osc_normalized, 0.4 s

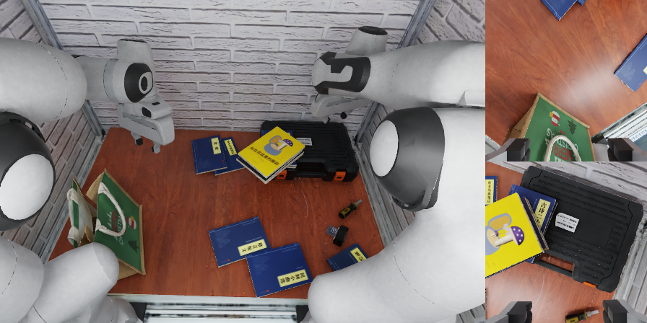R 553 -349 309, 2 2 -100, 35 -93 -2, 53. L 426 231 293, -34 4 -94, -53 -83 16, 60. Camera -115 -40 891, 63 -1 -78, 1 -100 3

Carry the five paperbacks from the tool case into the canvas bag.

[0.001, -0.001, -0.006, 0.009, -0.002, 0.002, -0.43, -0.510, 0.558, -0.002, 0.275, 0.093, 0.672, -0.39]
